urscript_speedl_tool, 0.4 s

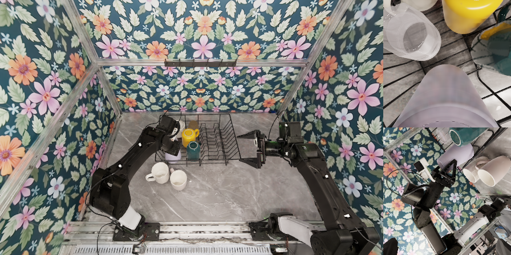R 205 588 371, -89 38 25, 14 76 -64, 95. L -100 737 465, 14 92 36, 93 0 -37, 70. Camera 899, 0 77 63, 100 0 0

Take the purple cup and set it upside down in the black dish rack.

speedl(in_tool([0.000, 0.000, 0.000, 0.00, 0.00, 0.00]), a=5) # right
rq_move(0) # right
speedl(in_tool([-0.031, -0.001, 0.063, -0.01, 0.00, 0.01]), a=5) # left
rq_move(176) # left
